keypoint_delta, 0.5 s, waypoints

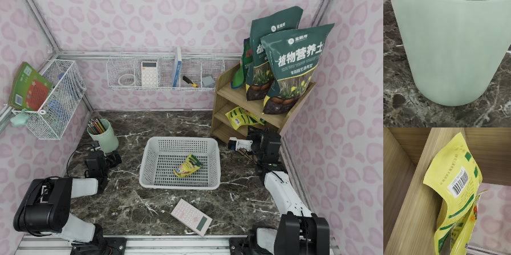R 251 668 517, -10 34 93, -2 -94 34, 50. L -422 812 494, -29 47 83, 93 -5 36, 94. Camera 883, 0 77 63, 100 0 0

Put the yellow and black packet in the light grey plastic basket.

R504498507500489509498478501 L500500500
